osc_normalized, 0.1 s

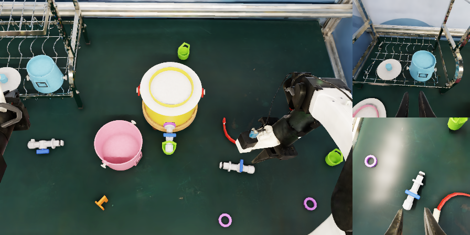R 261 -235 95, -19 48 -85, 96 28 -6, 30. L 378 332 188, 90 6 -43, 7 -100 1, 14. Camera -4 4 866, 43 -6 -90, -3 -100 5

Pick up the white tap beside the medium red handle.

[-0.020, -0.057, -0.046, 0.060, 0.013, -0.094, 0.35, 0.000, 0.000, 0.000, 0.000, 0.000, 0.000, 0.70]
